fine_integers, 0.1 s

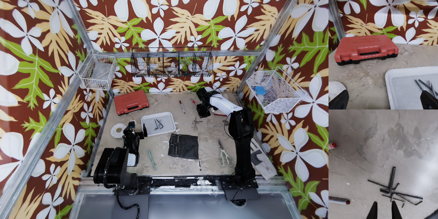R 436 -166 72, 11 2 -99, -97 -22 -11, 16. L 345 290 125, 98 1 -18, 2 -100 3, 94. Camera -118 114 892, 61 -1 -79, -5 -100 -2
43571,-16618,7245,-23860,19120,-1065,1600,34482,28955,12505,24041,529,20072,9360

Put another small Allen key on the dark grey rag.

43754,-17062,7457,-23375,19841,-768,1634,34490,28949,12526,24039,511,20084,9360
